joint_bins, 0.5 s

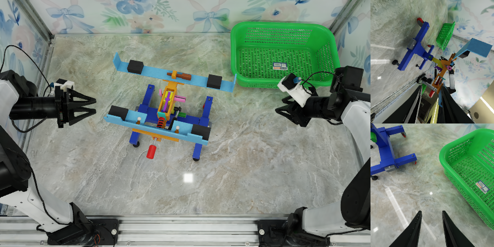R joints -15 92 63 -40 -38 -61, 361 -293 131, 41 53 -74, 80 -60 2, 39. L joints 23 108 80 -85 68 6, 329 276 192, 22 -91 -35, 40 -24 88, 37. Camera -2 0 844, 39 1 -92, 0 -100 -1

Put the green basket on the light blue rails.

116 189 212 85 126 38 108 127 128 128 128 128 128 104
